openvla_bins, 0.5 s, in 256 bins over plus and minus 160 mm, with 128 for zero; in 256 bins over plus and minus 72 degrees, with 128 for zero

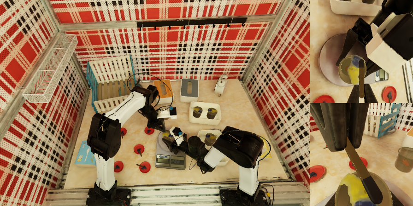R 70 180 889, -73 -35 59, 66 -60 45, 52. L 42 129 830, 55 71 44, -9 58 -81, 5. Camera 885, -3 -62 -79

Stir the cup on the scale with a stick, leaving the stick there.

128 128 128 128 128 128 141 130 142 147 120 125 131 0
